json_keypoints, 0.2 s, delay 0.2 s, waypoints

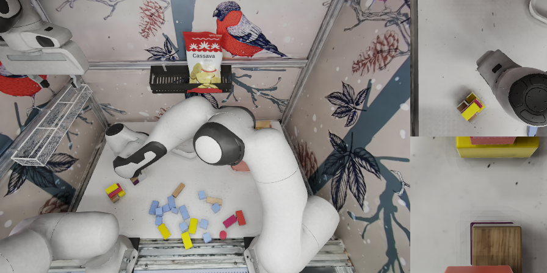R 333 277 97, -4 1 -100, 74 67 -2, 29. L 339 353 578, -3 0 -100, -1 -100 0, 78. Camera -120 -58 881, 65 0 -76, -1 -100 0
{"right": {"points": [337.9, 276.0, 217.2, 315.0, 260.7, 97.9, 350.9, 293.6, 96.7]}, "left": {"points": [342.5, 352.5, 698.2, 338.6, 303.8, 578.2, 340.0, 401.7, 578.3]}}

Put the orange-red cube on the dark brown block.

{"right": {"points": [341.1, 283.2, 199.6, 325.4, 269.1, 79.6, 356.3, 298.0, 79.6]}, "left": {"points": [342.1, 352.5, 698.3, 337.8, 303.8, 578.2, 339.2, 401.8, 578.4]}}
